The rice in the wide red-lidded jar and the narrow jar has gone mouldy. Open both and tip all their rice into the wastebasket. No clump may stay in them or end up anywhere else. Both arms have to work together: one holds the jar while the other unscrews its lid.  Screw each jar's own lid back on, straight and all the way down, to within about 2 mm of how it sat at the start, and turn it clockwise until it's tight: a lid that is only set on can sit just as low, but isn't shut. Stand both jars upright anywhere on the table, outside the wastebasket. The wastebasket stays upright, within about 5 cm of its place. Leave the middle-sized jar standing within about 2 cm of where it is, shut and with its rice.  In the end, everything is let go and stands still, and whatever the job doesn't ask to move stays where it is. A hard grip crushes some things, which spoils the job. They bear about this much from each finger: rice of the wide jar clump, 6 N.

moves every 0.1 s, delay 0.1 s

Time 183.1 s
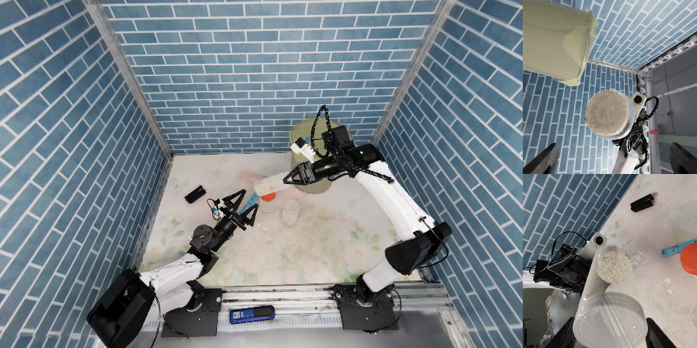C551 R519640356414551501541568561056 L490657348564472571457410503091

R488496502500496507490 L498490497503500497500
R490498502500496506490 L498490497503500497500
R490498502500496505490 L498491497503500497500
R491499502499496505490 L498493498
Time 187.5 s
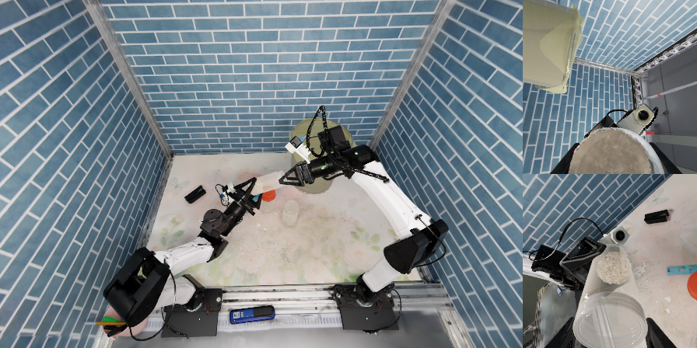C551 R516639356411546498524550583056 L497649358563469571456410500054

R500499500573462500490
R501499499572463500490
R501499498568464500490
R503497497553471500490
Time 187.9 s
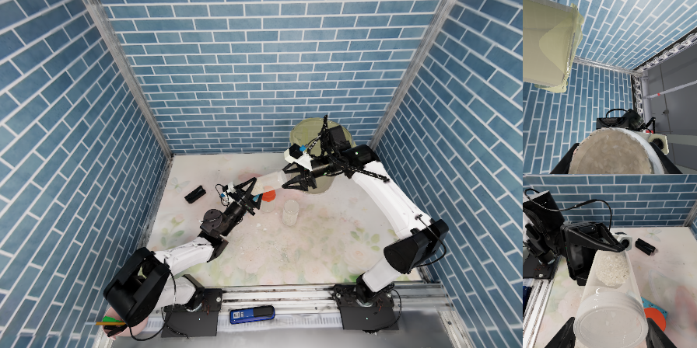C551 R516639356411546498495494600056 L497649358563469571456410500054

R505496496539478500490
R510494495522486500490
R514492495511491500490 L498501501
R516490497506495501490 L498501501
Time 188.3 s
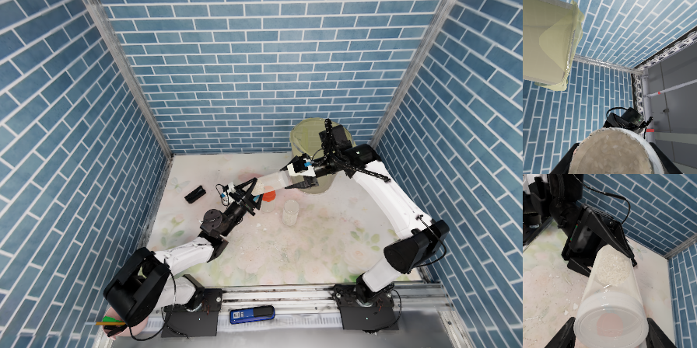C551 R518638355412547499475455586056 L498649358564468570456410500054

R516490499503496501490 L498501502
R510495499500497501490 L498500507501500501490
R505498499499497501490 L499498512502500502490
R501503499497498501490 L499496531504499506490
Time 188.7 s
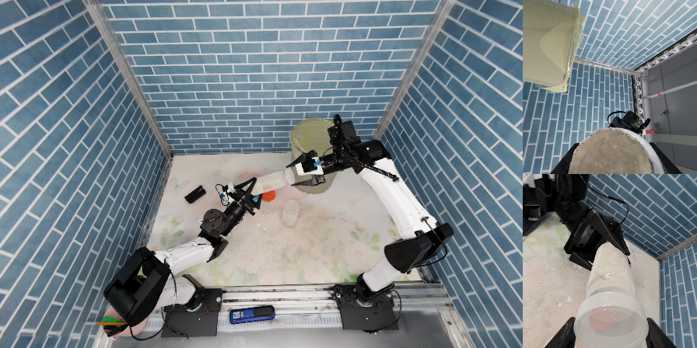C551 R521634355411546500474450582056 L496651360562471572457410501054

R501504500496498500490 L501488545507498508490
R501504501496499500490 L505480562510496511490
R501504501496499500490 L511478570510495513490
R500504502496499500490 L525472568510495513490
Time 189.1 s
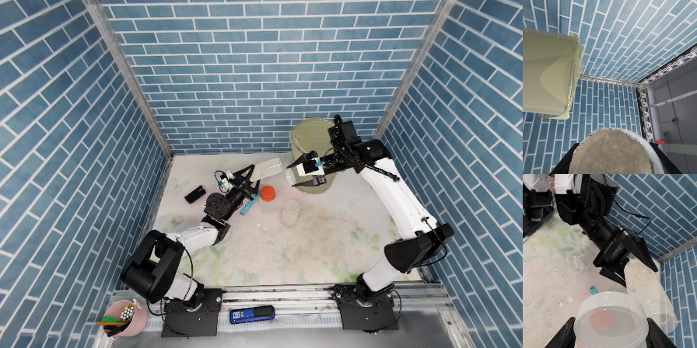C551 R522634354411546498473450582056 L495649377560472575463407496054

R499504502 L536468563511495513490
R499502502 L549467553512495514490
L557469547512494515490
L564480539511494523490
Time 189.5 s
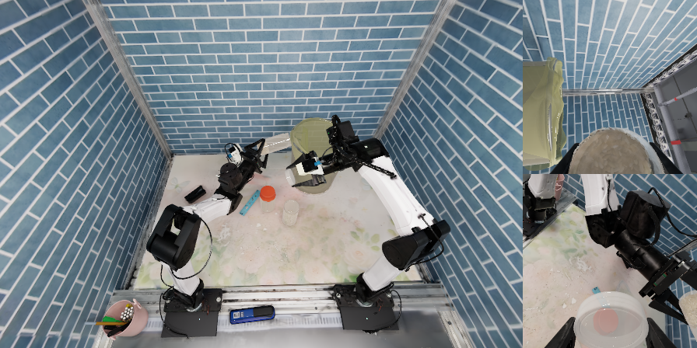C551 R522635355411546496472453584056 L506638399559470575473405483054

L566489536511493530490
L560498532513493541490
L555506529514494548490
L546513524516496554490
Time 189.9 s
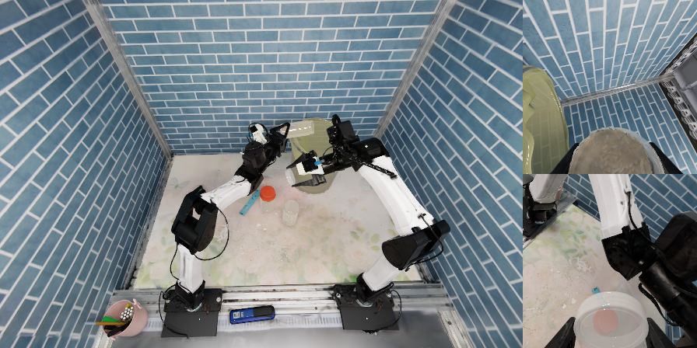C551 R522635355411546496472453584056 L526631410563475574498405470054

L539518520517498558490
L532523515517501558490
L528526511517502558490
L524529506515504551490
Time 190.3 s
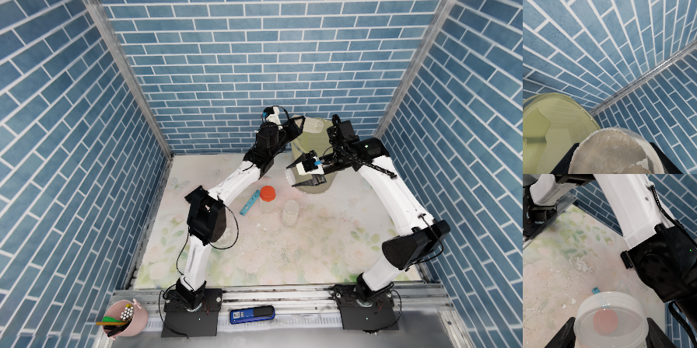C551 R522635355411546496472453584056 L536629418566495575544422456054

L522531502513505544490
L518532500509505533490
L515529500506505523490
L511522499503504515490
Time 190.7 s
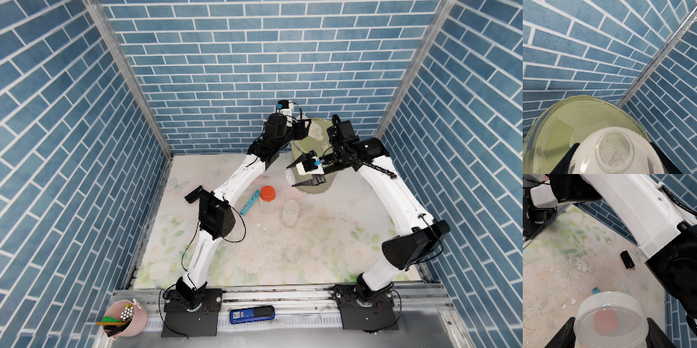C551 R522635355411546496472453584056 L540633421567510574567449446054

L508515498501503509490
L507509497501503506490
L506505497501503503490
L506503497501503502490
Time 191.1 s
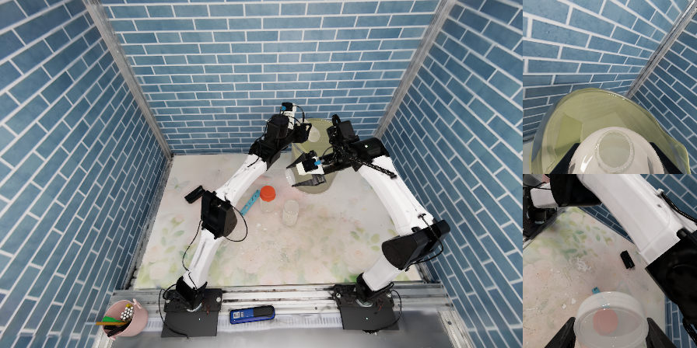C551 R522635355411546496472453584056 L541637421566516573571456445054

L507503497501503502490
L506503497
L506503497
L504504498
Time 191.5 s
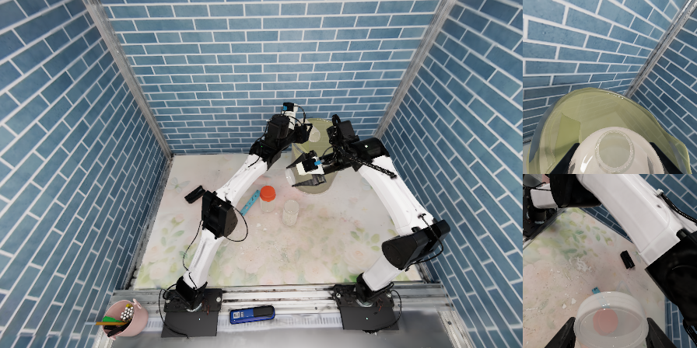C551 R522635355411546496472453584056 L542637420568516572570457443054

L501503500
hold
hold
hold
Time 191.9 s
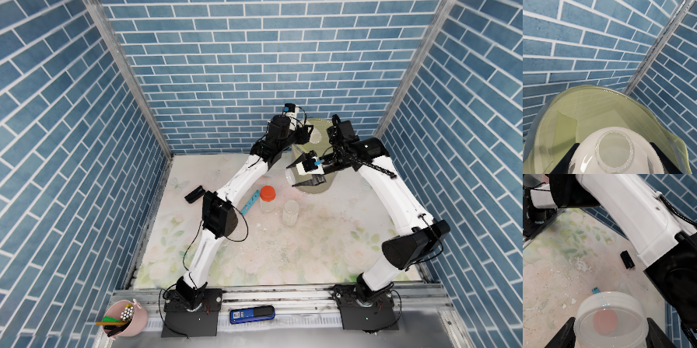C551 R522635355411546496472453584056 L543638420568517571570458443054

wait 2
L498497500498499496490
L496495499497500491490
L489489496493500484490
L482481492491500478490
L467459484492499471490
L456433478495498464490
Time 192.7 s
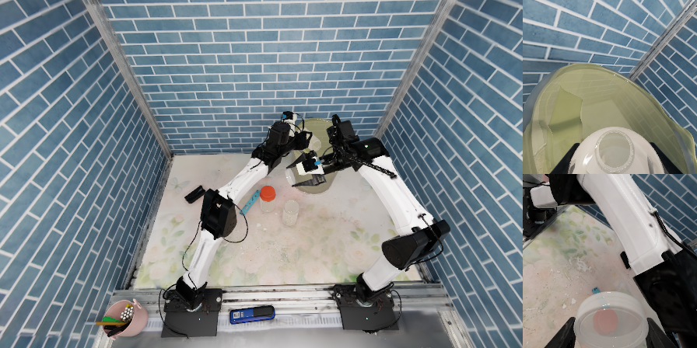C551 R522635355411546496472453584056 L542648420570521569566445449054

L448429472496498461490
L448433470497498460490
L449451468496499462490
L450466467494500464490
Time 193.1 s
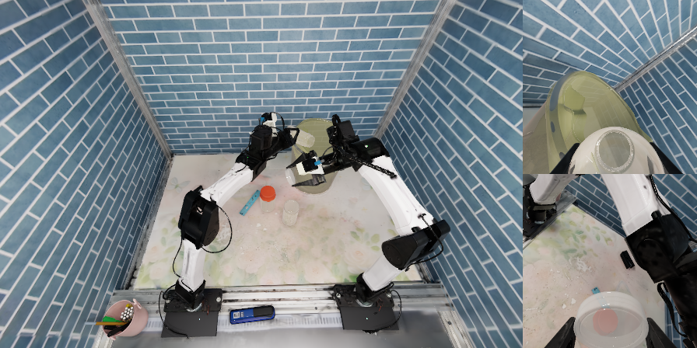C551 R522635355411546496472453584056 L526638412570505571546421460054

L448480465493501466490
L446486464493501467490
L445490459493501467490
L446492456494501467490
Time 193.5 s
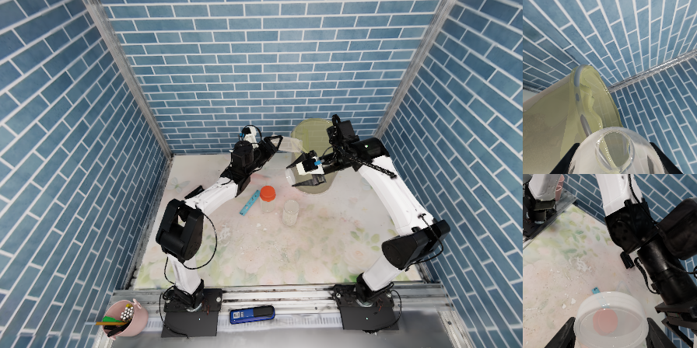C551 R522635355411546496472453584056 L513644404568498573527408473054

L449495450493502466490
L450497447493502465490
L457496440492502464490
L463494436492502463490
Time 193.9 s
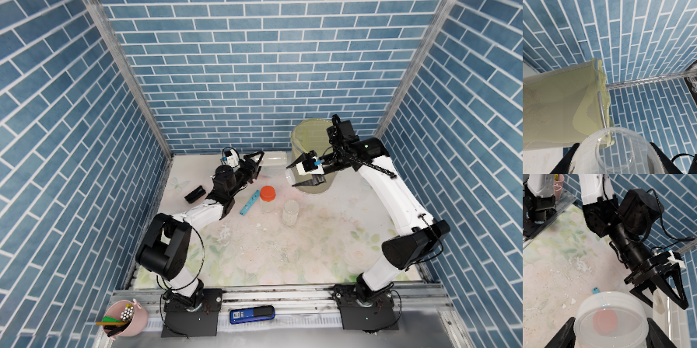C551 R522635355411546496472453584056 L498654390565491575501401487054

L479485432494503464490
L489479432495504465490
L502474440497505470490
L505473450499505475490
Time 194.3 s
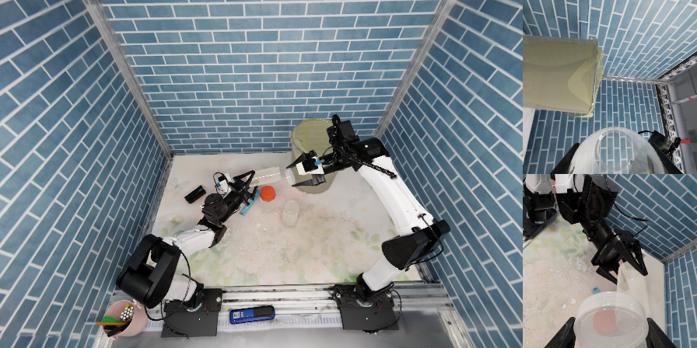C551 R522635355411546496472453584056 L494656369565481574473404499054

L502476469500502482490
L499482481500500488490
L494488491500498492490
L492491495501498494490
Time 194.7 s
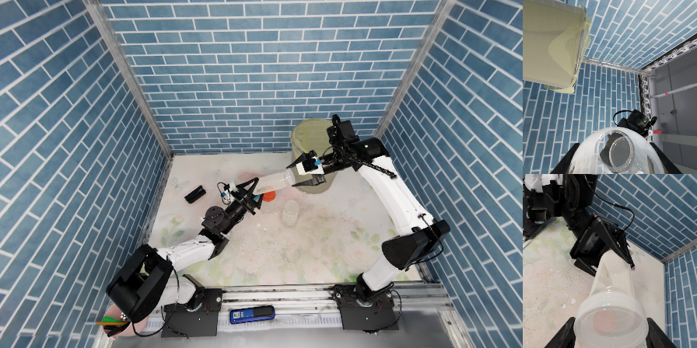C551 R522635355411546496472453584056 L499651359566472570459409502054

R495504503504499501490 L492493496501498495490
R489507506508498501490 L493493495501498496490
R484511504508498500490 L493494496501498496490
R482511501507498500490 L493494496501498496490
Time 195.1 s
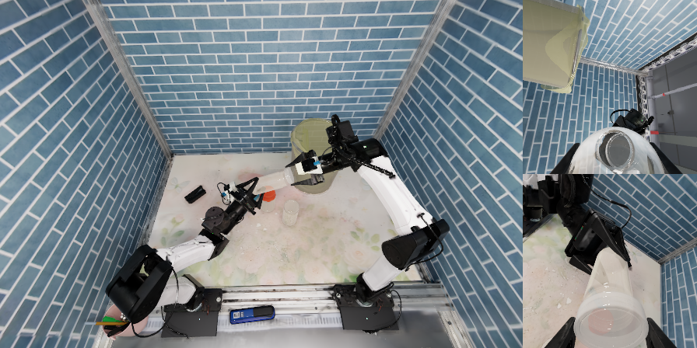C551 R520637356411545497472449581056 L498651360565471571458409502054

R482509498505498499490 L494495496501499497490
R484507496 L496495496
R486504493495502500490 L500494496
R490505492489504500490 L501498498
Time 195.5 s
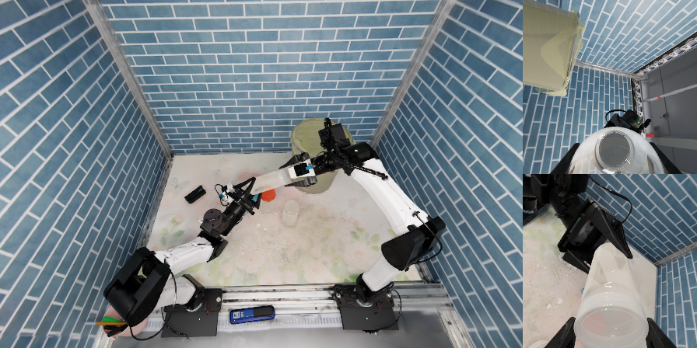C551 R515639357411546498470445578056 L496650359562469572455411500054

R495503492485507500490
R495502490484507499490 L502498498
R496501490487505499490 L502498498
R496501490491503499490 L502498498
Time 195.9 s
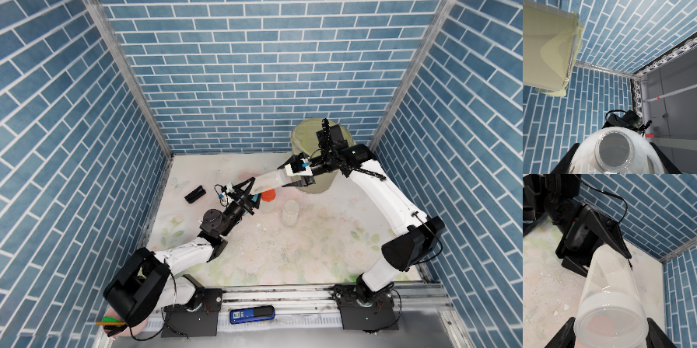C551 R514639357411545499475454585056 L496650359561469573455411500054

R496501490494501499490 L502499498
R496501490496500499490 L502498498
R496501490497500499490 L502498498
R496501490 L502499498
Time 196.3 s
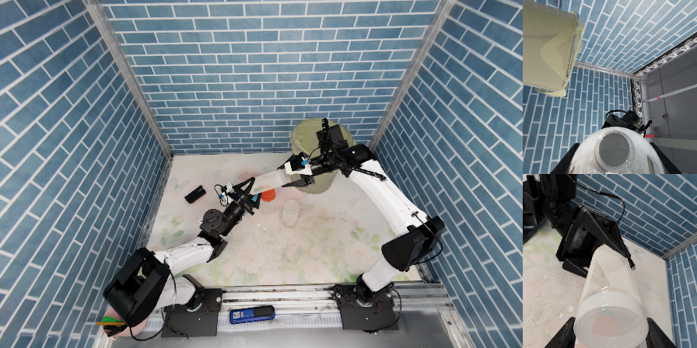C551 R514639357411545499477457587056 L496650359561469573455411500054

R496502491 L502499499
R496503493 L502500500
R496505494 L502501500
R496504494 L502501501
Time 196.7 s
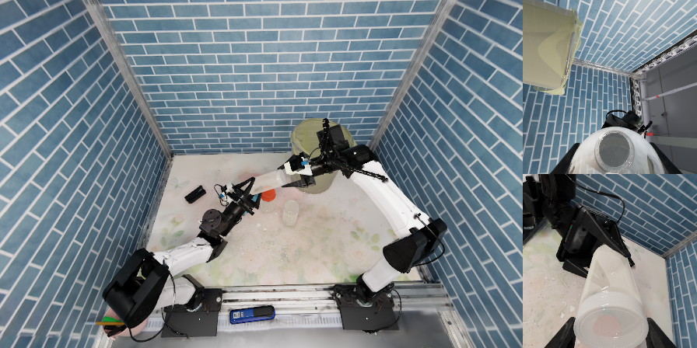C551 R514638357411546500478458588056 L496649359562469572455411500054

R496505494 L502501501
R497504494484505500490 L502501501
R498503494469512500490 L502501501
R498503494451522500490 L502501500
R499503494439528500490 L502501500
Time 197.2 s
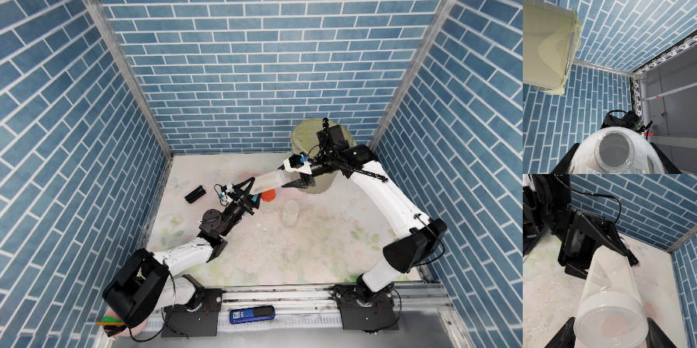C551 R514638357411546500485471594056 L496649359562469572455411500054

R499502494431532501490 L502501501
R500501495427534501490 L502501501
R500501496430533501490
R501501496435531501490
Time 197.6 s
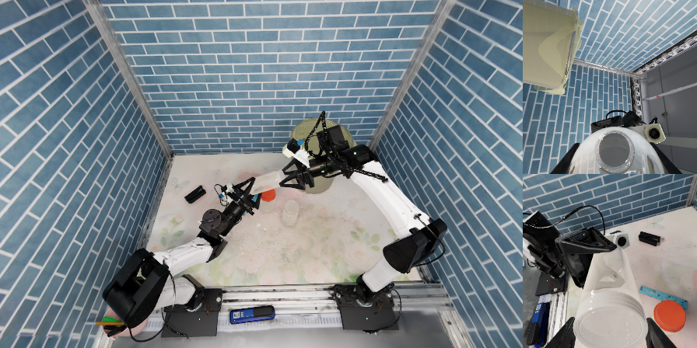C551 R514639357411546499515531594056 L496649359562469572455411501054

R501500497449524501490
R501500498461519500490
R501501499475512500490
R501500499485507500490
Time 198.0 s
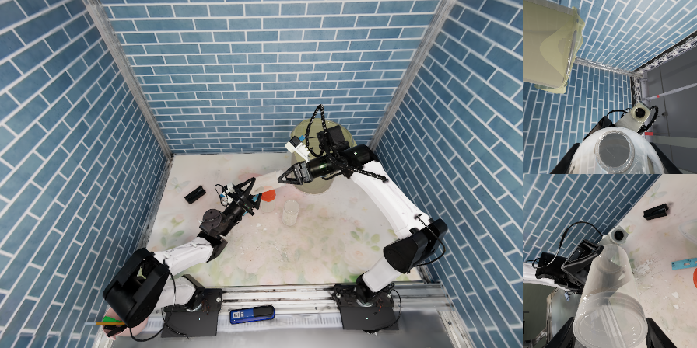C551 R515639357411546498534568564056 L497649359563469571455411501054

R501500499491504500490
R501500499492503501490
R500500499492503501490
R500500499492503501490 L499499500502498501540
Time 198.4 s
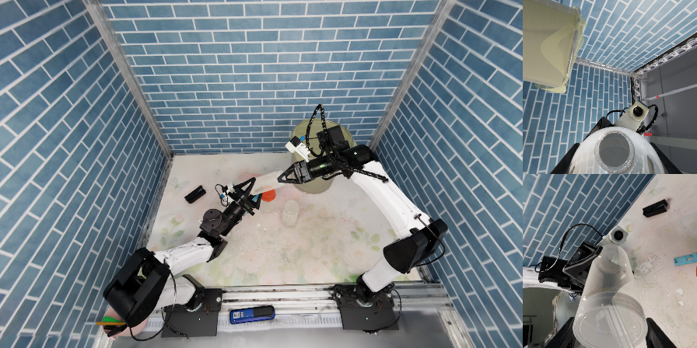C551 R515639357411546498536570562056 L497650359563469571454411502054

R500500499492503501490 L499499500502498501540
R501500499494502501490 L499499501501498501533
L495502504498498499500
R500499500504498501490 L494504505496498498500
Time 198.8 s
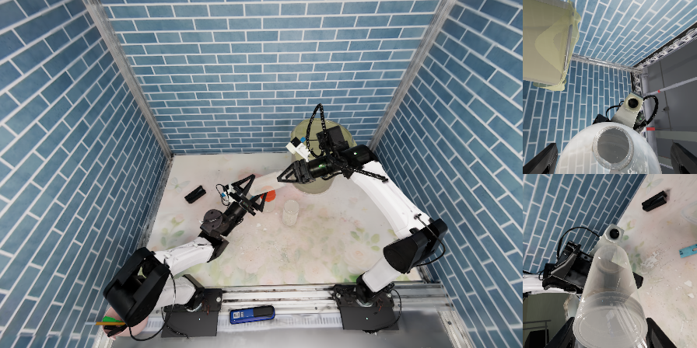C551 R515640356411546497539577551056 L498648357564468570456410498092

R501499501505498501490 L495505504496499498500
R501498502505498500490 L496505504496499498500
R503496500506497500490 L494508500496499499500
R504495499507496500490 L492512496496499500500
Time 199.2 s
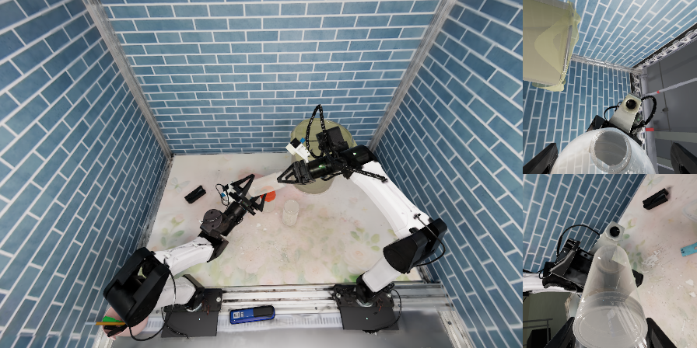C551 R515640356411546496538576552056 L498648358564467570455411499092

R510494497507496499490 L487516488496500501500
R515493498507496499490 L482519481497500501500
R526499495505499494490 L479516478
R535506492504502489490 L480513478
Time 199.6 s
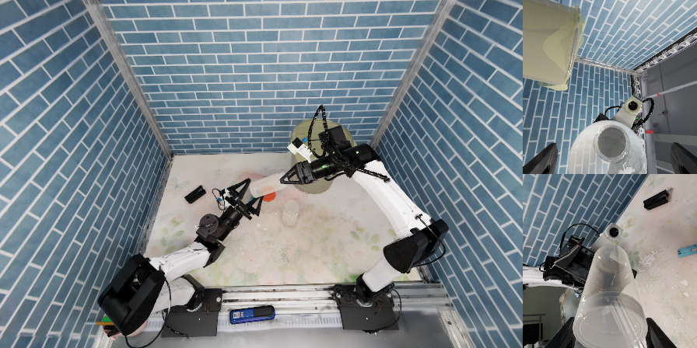C551 R519639355412548496537573558056 L493651353563469571455411500092

R543523482499506480490 L485509483499500500500
R550536474498510472490 L491507487
R551553465495512463490 L497510493
R550566464493513457490 L499512497497501502500
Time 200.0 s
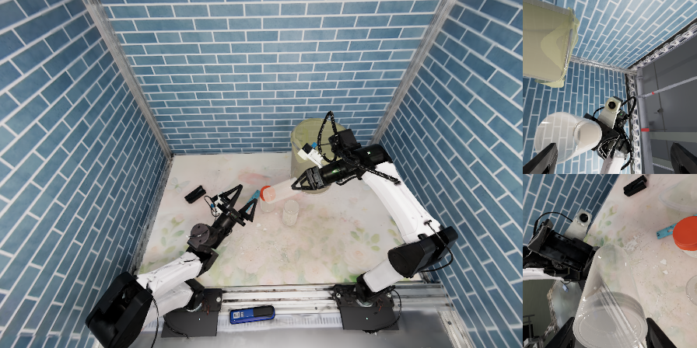C551 R529646351420560500551567554056 L489650349561466571453412498092

R546574473492513453490 L500512498497501502500
R543577481492512451490 L501511499498501502500
R542574498495512450490 L501511499498501502500
R542571511498512451490 L501511499498501502500
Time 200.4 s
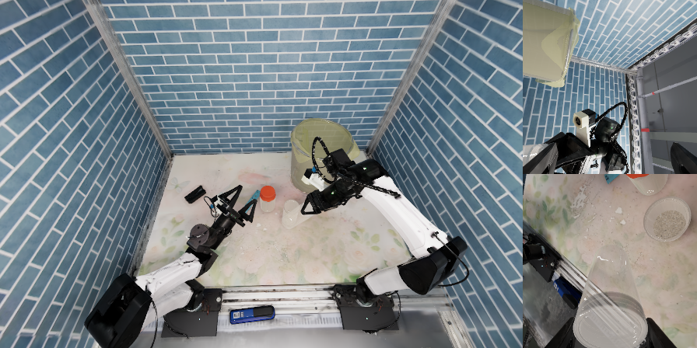C551 R540669340456590498580540545056 L489651349562466571453411499092

R536565521500510457490 L500508499
R531562525500509462490 L500504499
R523550522501507473490 L501502499
R517540516502505481490
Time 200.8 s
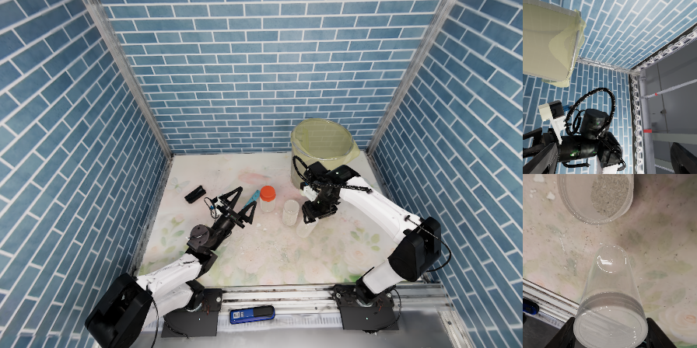C551 R546689345489599497591511540056 L488653348562468571455411500092

R513529509503503488490
R510523505502502491490
R509516504502502493490
R509512503501502493490
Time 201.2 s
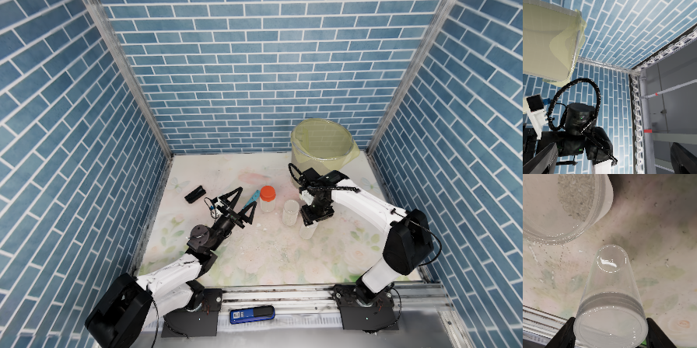C551 R548695346494600498592506539056 L488653348562468571455411500092

R508509502501502493490
R509506501500502494490
R509506501500502493490
R509505500499502493490
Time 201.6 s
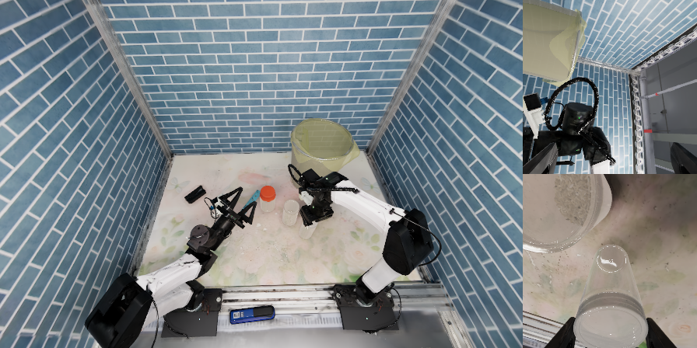C551 R547697347494600499592506539056 L488653348562468571455411500092

R509505500499502493490
R509505500499502493490
R508504499499502494490
R506502498500501496490
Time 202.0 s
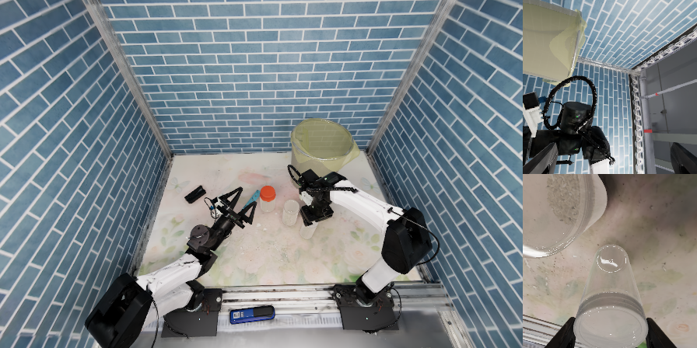C551 R548698348497600499593503537056 L488653348562468571455411500092

R504500498
R503500498
R502500498
hold
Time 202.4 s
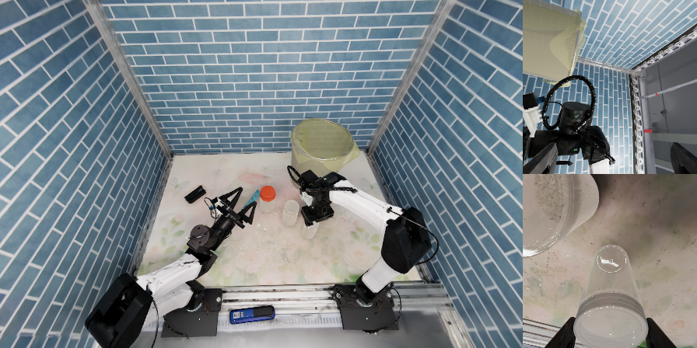C551 R550698347500600499593500537056 L488653348562468571455411500092

hold
hold
hold
R500500499500500500528
R500500499500500500528
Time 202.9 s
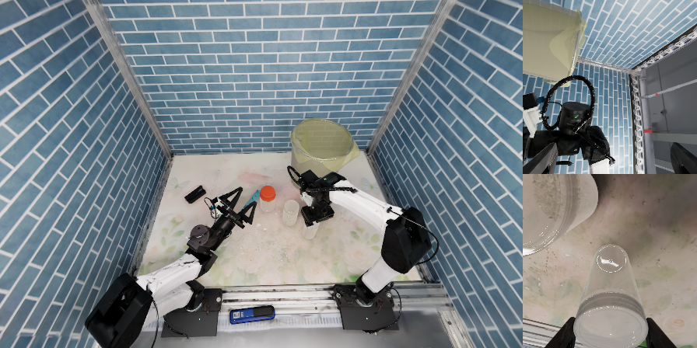C551 R550698347500600499593500537057 L488653348562468571455411500092

R500500499500500501525
R499498501
R498498501
R498497502
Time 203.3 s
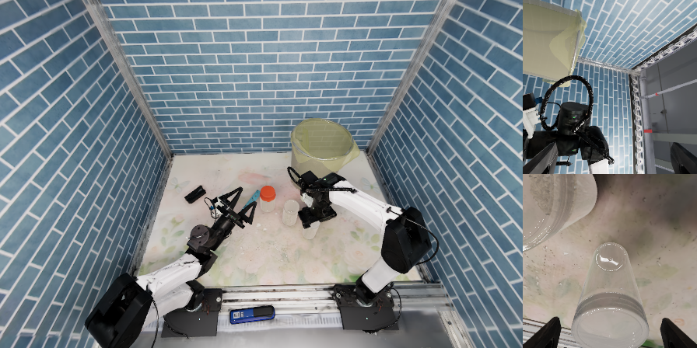C551 R550699347501600498593500537082 L488653348562468571455411500092

R498498502
R500490500500500500500
R502482498499500500500
R501470499
R500462500
R500466501501500500500
R501475500
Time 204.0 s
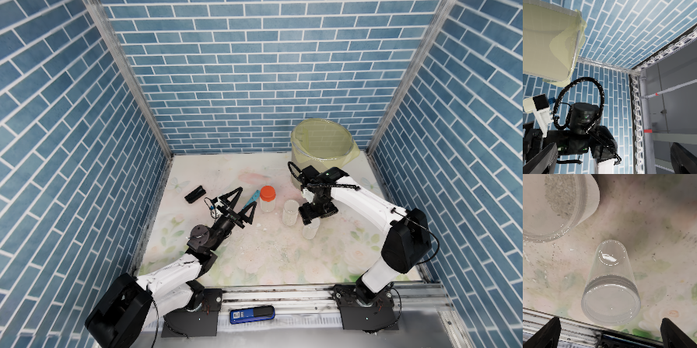C551 R549689348500600500593500537082 L488653348562468571455411500092

R503488497
R502493498
R501497499
R500497500
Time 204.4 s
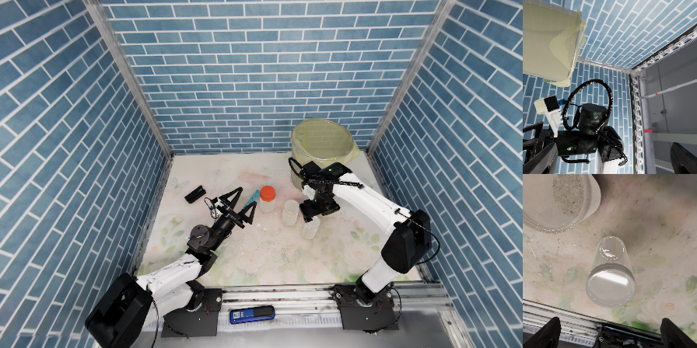C551 R550687347500600499593500537082 L488653348562468571455411500092

R499497501
R499497502
R499498502
hold
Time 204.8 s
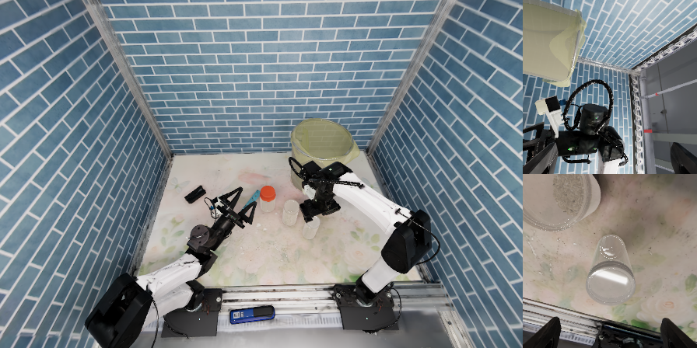C551 R550686347500600499593500537082 L488653348562468571455411500092

hold
hold
hold
hold
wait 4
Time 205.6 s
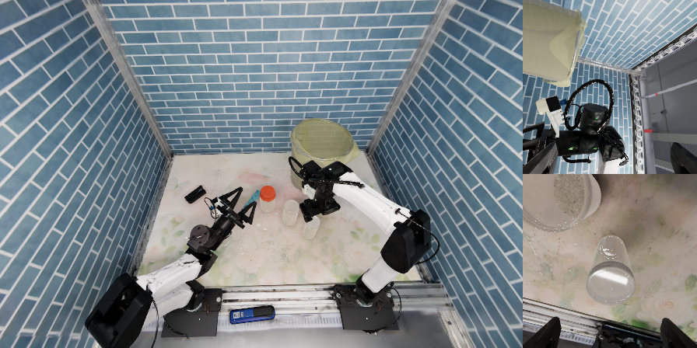C551 R550686347500600499593500537082 L488653348562468571455411500092

hold
hold
hold
hold
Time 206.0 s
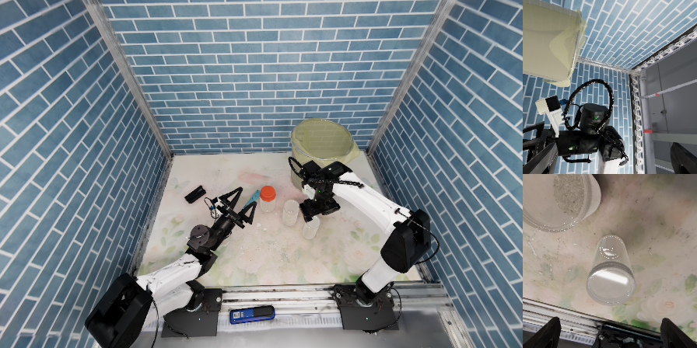C551 R550686347500600498593500537082 L488653348562468571455411500092

done
